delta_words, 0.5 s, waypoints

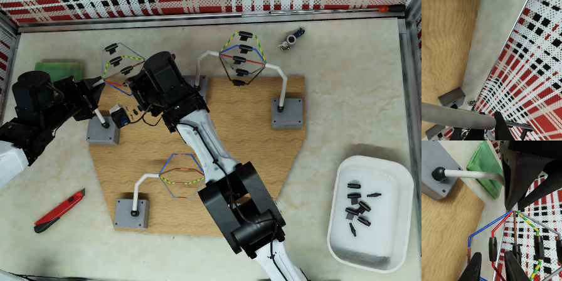R -303 800 363, -78 48 40, -23 -81 54, 25. L -388 789 373, 36 59 72, -30 -66 69, 10. Camera 942, -14 95 26, 99 14 0

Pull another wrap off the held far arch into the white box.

R left 15 down 13 away 18 tipaway 0 close 3 L right 0 close 10
